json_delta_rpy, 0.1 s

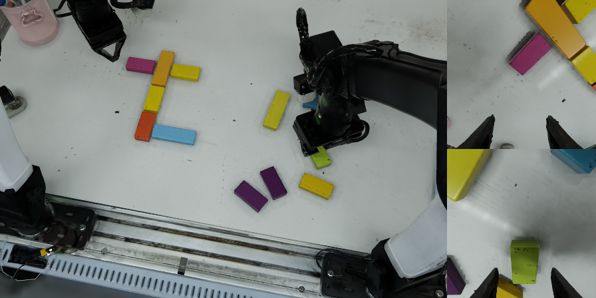R 232 -178 33, -1 -1 -100, 51 -86 1, 54. L 347 262 90, -1 1 -100, -73 -68 0, 54. Camera -131 -61 720, 43 8 -90, 18 -98 0

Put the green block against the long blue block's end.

{"right": {"position": {"x": -0.1, "y": 0.1, "z": -3.0}}}
